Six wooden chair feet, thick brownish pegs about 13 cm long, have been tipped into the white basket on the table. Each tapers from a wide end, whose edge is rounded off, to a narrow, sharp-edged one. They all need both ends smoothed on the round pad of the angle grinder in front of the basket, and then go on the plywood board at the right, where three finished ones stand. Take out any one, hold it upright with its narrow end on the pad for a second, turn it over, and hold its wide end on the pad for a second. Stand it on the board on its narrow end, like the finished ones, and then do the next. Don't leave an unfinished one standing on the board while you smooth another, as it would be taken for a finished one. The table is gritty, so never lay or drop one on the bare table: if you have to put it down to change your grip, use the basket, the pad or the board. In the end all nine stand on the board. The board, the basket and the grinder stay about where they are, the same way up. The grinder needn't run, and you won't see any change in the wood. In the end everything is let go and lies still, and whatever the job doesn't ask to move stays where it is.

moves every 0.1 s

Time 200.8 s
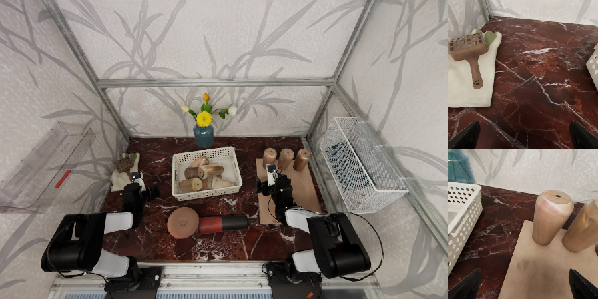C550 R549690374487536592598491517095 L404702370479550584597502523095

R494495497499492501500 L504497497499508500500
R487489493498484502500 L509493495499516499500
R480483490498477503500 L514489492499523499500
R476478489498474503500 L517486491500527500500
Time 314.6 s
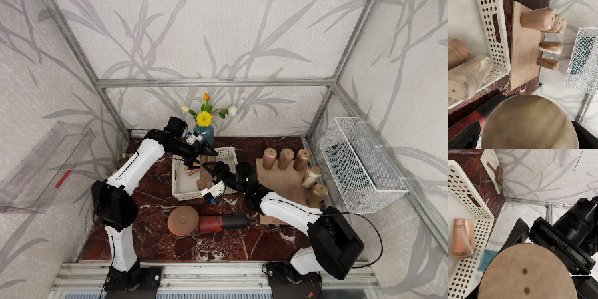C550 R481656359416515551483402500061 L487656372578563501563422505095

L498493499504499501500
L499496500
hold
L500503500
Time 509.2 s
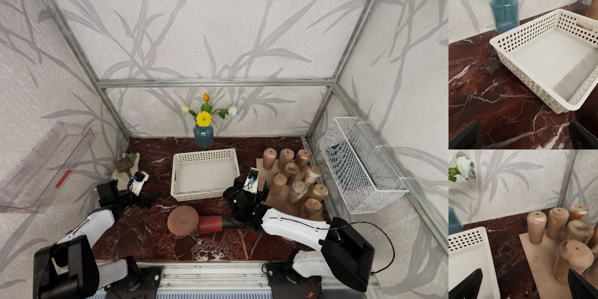C550 R530668358532519593594502467093 L421688358550548572582501443095

hold
hold
hold
hold
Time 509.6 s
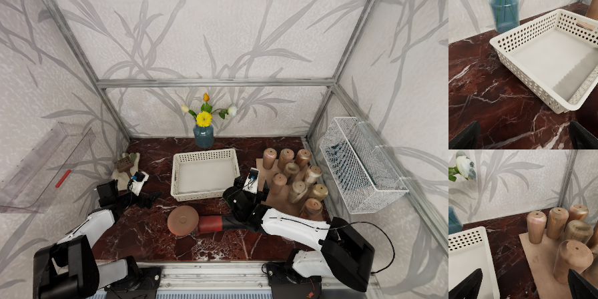C550 R530668358532519593594501467093 L421688358550548572582501443095

done
